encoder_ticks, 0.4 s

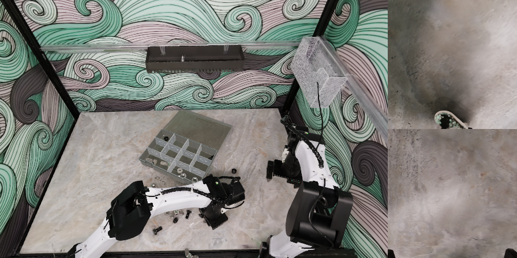R joints -17 89 70 -72 0 -1, 248 -387 118, -1 1 -100, -30 -95 0, 93. L joints -70 135 110 -65 0 -11, 152 -124 17, 0 0 -100, -86 -51 0, 18. Camera -131 -66 881, 65 0 -76, -2 -100 -2
1849,3062,2841,1231,2048,2040,93,1256,3581,3298,1305,2049,1928,18

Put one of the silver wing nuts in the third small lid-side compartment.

1849,3062,2841,1231,2048,2040,93,1256,3564,3400,1175,2049,1926,0
